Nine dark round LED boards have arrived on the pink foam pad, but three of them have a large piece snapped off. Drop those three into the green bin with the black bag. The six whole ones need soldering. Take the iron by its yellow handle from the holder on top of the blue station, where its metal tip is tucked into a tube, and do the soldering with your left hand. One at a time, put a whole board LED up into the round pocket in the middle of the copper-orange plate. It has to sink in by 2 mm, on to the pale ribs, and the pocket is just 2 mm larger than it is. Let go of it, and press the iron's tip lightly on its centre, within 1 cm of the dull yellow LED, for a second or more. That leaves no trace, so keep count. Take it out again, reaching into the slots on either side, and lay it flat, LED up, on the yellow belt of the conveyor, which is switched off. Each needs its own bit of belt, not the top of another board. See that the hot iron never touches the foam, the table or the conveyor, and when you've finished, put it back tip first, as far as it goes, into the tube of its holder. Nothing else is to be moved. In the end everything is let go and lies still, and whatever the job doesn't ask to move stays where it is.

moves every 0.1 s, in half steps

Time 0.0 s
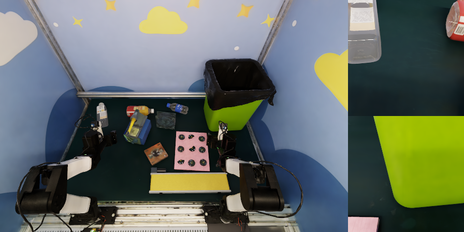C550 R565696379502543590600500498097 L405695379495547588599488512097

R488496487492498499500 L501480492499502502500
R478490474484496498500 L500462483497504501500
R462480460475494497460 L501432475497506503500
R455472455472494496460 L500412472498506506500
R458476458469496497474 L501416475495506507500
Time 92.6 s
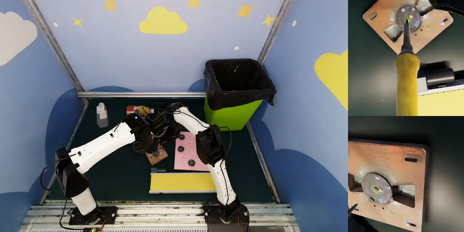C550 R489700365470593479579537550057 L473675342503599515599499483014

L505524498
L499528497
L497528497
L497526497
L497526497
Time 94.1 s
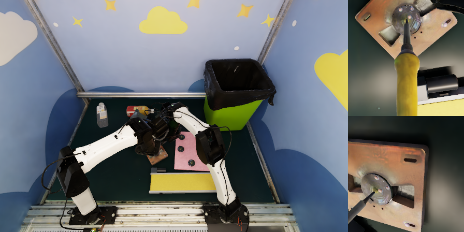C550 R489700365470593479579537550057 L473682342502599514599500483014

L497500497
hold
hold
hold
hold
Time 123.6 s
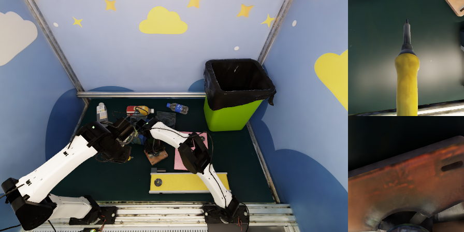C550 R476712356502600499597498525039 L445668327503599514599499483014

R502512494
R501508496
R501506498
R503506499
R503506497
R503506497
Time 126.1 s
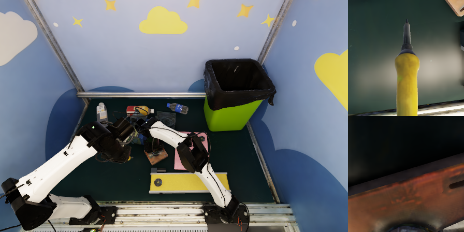C550 R475713358502600499597499526039 L445668327503599514599499483014

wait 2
R500494500
R499490502
R503490497
R505492491
R509494486
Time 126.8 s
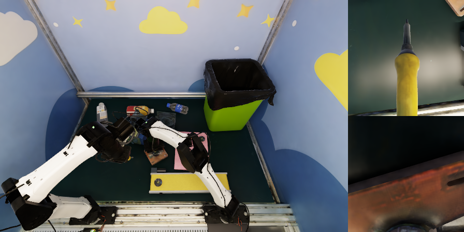C550 R476713358503600498597498526039 L445668327503599514599499483014

R511494483
R506484489
R504484491
R503484493
R503484493
R503484493
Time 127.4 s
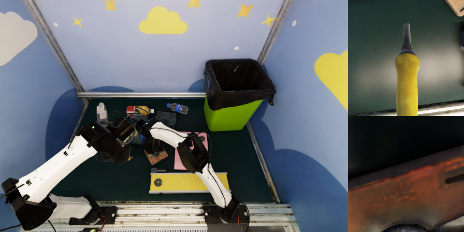C550 R476714357503600498597498526039 L445668327503599514599499483014

R503484493
R503484493
R499484497
R497486501
R497490501
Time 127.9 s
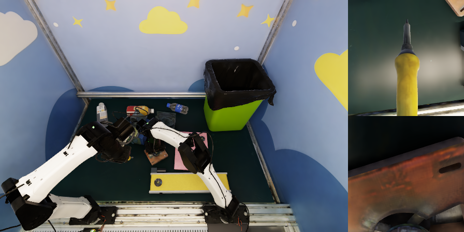C550 R477712356502600499597498526039 L445668327503599514599499483014

R497496501
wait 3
R496502499
R495506496
R497510497
R498516495
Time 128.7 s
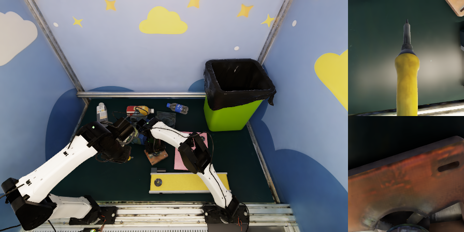C550 R477712356502600498597498525039 L445668327503599514599499483014

R498516495
R495510496
R494506500
R494506498
R494506498
R494506498
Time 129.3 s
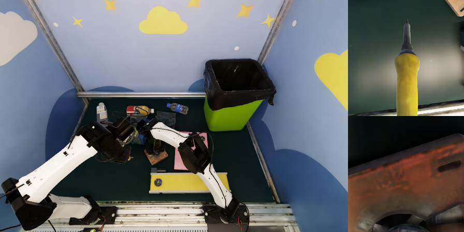C550 R477713356503600498597498525039 L445668327503599514599499483014

R496506499
R496504499
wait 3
R499504502
R497506501
R497506501
R497504501
R497504501
R497504501
R497504501
R497504501
R499504502
R499504502
R499504502
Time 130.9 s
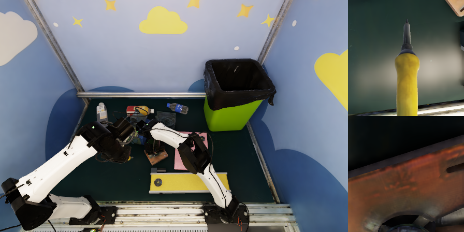C550 R476713356502600499597499526039 L445668327503599514599499483014

R499506502
R500506500
R503508499
R503508497
R503506497
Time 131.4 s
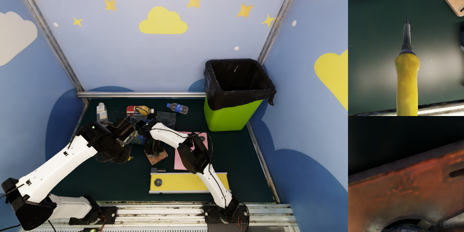C550 R476714356502600499597499526039 L445668327503599514599499483014

R503502499
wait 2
R503504499
R503506499
R503508497
R505506498
R505508498
R505506498
R505506498
R505506498
R505506498
R505506498
R503500503
R501492509
R499494513
R497496514
R496496511
R498496510
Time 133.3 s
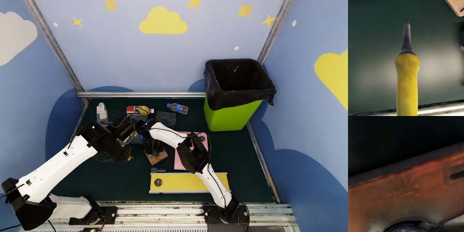C550 R476714356503600498597498526039 L445668327503599514599499483014

R498496510
R498496510
R498496510
R498496510
R499496508
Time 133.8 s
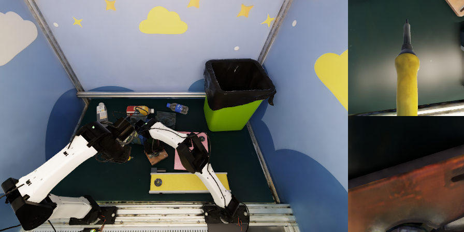C550 R476714357503600498597498526039 L445668327503599514599499483014

R500496506
R499496504
R497496501
R497498501
hold
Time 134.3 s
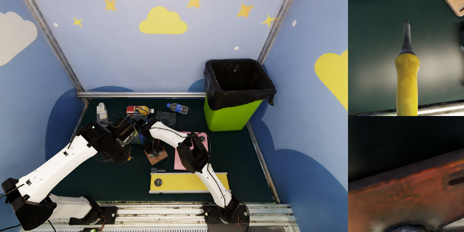C550 R476714357502600498597498526039 L445668327503599514599499483014

hold
R500498500502500501519
R500498500502500501519
R500500500500500500514
hold
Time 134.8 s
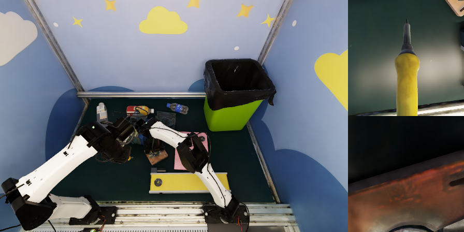C550 R475714357502600498597498526057 L445668327503599514599499483014

hold
hold
R502476501
R506454502
R517446511495490513500
R534454513490480522500
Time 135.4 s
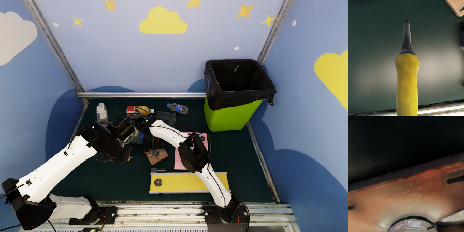C550 R475710359499600498596501528057 L445668327503599514599499483014

R552458515484472530500 L522504510
R554448522485468539500 L542506518
R535444520490466543500 L567510532
R521448512493466540500 L582508542
R514454503492466538500 L585506545506498496490
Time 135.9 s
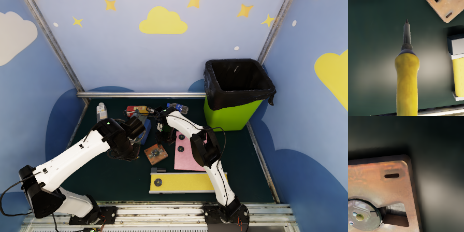C550 R488706365483598486590521539057 L454671331502599511598500481014

R510462497492472531500 L579510545506496496490
R505464491495476526500 L569514539506496496490
R506466489495482519500 L556516534505496498490
R504466489496486516500 L545514528505496498490
R504468491497490514500 L538508525505496498490
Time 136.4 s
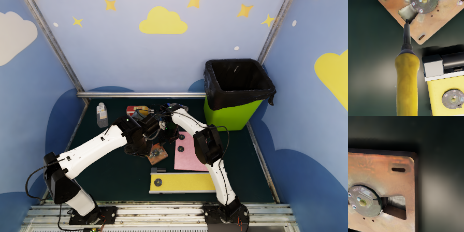C550 R489704366474595480582532548057 L466675337502599511598500482014

R501470492498494512500 L527502519505498498490
R498470493498496510500 L521502517505498498490
R498472493499498508500 L520504514505498498490
R496472494502498507500 L520506514
R496472494502498507500 L522506515
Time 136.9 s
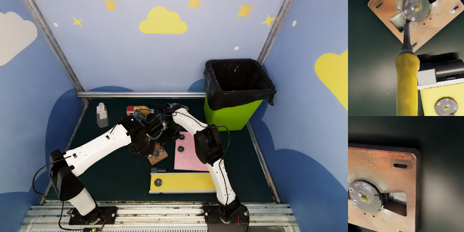C550 R490704366473594479580535549057 L469677339503599511599499483014

R496472494502498507500 L522506515
R498474495502500507500 L522506515
R497476497 L518502513
R499486497 L513500511
L510496508
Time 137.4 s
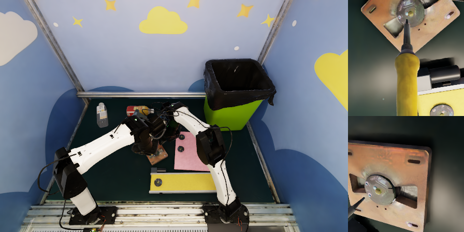C550 R489699365469593480578537550057 L471678340503599512599499483014

R503508499 L508496507
R503510499 L506496507
R503510499 L507496505
R503510499 L507496505
R503508499 L505498504
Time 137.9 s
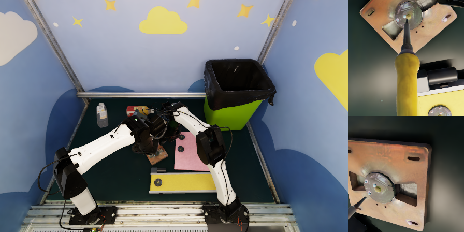C550 R489699365469593479579537550057 L472678341504599513599499483014

R501508498
R501506498
R501506498
R500506500
R499504502
R499504502
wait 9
L502506501
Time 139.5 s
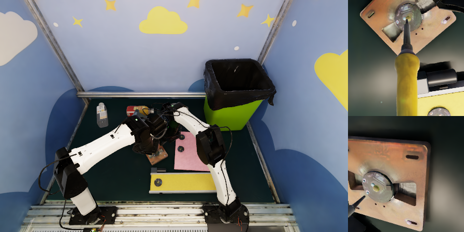C550 R489700365470593479579537549057 L472678341503599514599499483014

L504512501
L506518500
L506520500
L503524497
L500528496
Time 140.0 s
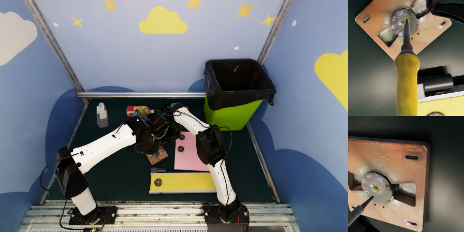C550 R489700365470593478579537549057 L473679342505599515599498483014

L496526494
L496520494
L498514495
L496512494
L497512492
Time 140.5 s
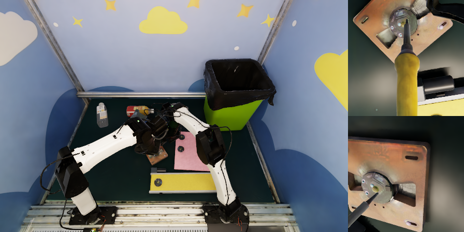C550 R489700365470593478579537549057 L474681342505599515599498483014

L497512492
L496510494
L497506497
L499504497
L497502497
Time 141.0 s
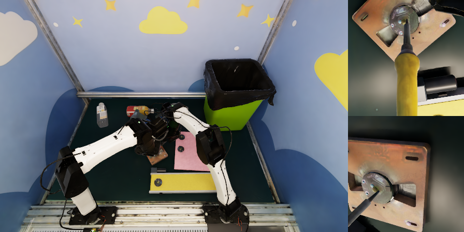C550 R489700365470593479579537549057 L473682341504599514599499483014

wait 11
L498500499
L498502499
hold
hold
hold
hold
hold
hold
hold
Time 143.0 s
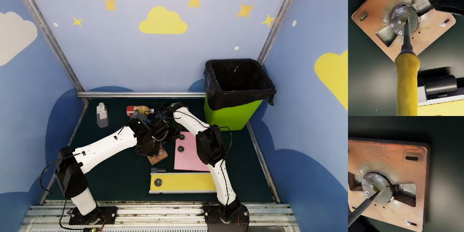C550 R489700365470593479579537549057 L473683341504599514599498483014

hold
hold
hold
hold
hold
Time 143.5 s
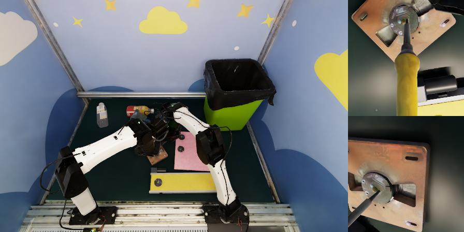C550 R489700365470593479579537549057 L473683341504599514599498483014

hold
hold
L500480500
L498460499
L475446488
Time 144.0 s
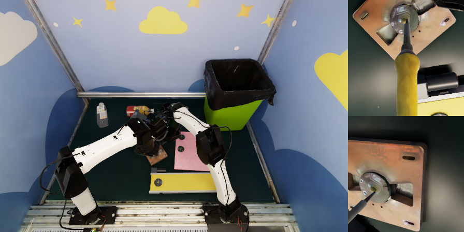C550 R489700365470593479579537549057 L472681340503599513599500483014

L456438481
L456444481
R495502496505500498505 L443450476506502496490
R489504494510500495505 L433464473503504497490
R486506491513500494500 L430474469
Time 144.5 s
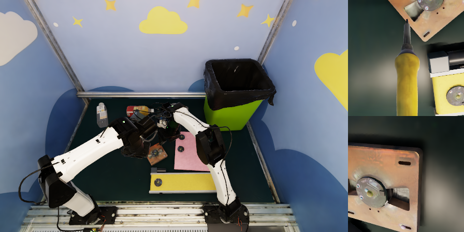C550 R489702366471594481580535549061 L461673334501599512599501484014

R480506480521502491500 L430472471
R471498476530502490500 L432472472504504495490
R468486482533504491500 L441476475504504495490
R462480488544506491500 L448478478504506495490
R460484491548508491500 L458480480502506494490
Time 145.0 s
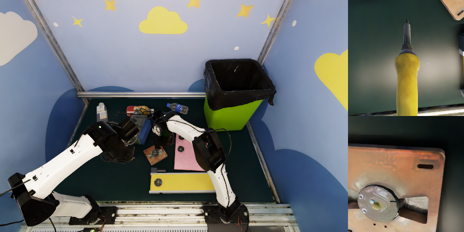C550 R484706360480598494582520554061 L446670327501599513599501485014

R474488496540508492500 L476486489501506496490
R471492502541508492500 L493490497501506496490
R477494509543510493500 L507494505502506494490
R486492508539510493500 L510496508502504494490
R488488510529508498500 L510494508502504494490
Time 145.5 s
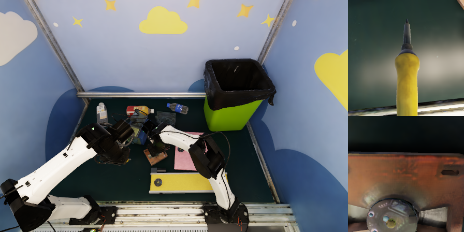C550 R479710357488599512583503555061 L443669326500599513599502484014

R487486512522506504500 L510492508502504494490
R493490512515504506500 L510492508502502494490
R496496505511504504500 L510492508502502494490
R497498503509502504500 L510492508504502495490
R495500502509502504500 L510492508504500495490
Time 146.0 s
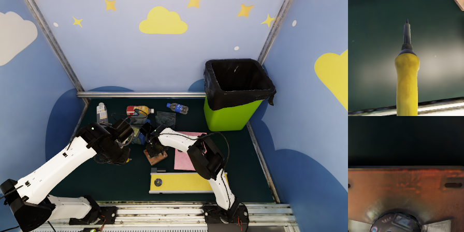C550 R477711358488598519584500554061 L443669326502599513598500483014

R496502500507502503500 L508494507
R496500499506502502500 L505496504
R496498499506500502500
R499498497
R500498496
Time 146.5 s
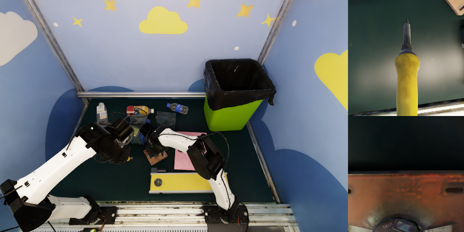C550 R477711359488597520585500553061 L444668327504599514598499483014

R500498496
R501498496
R500494496
R498490499
R497486503
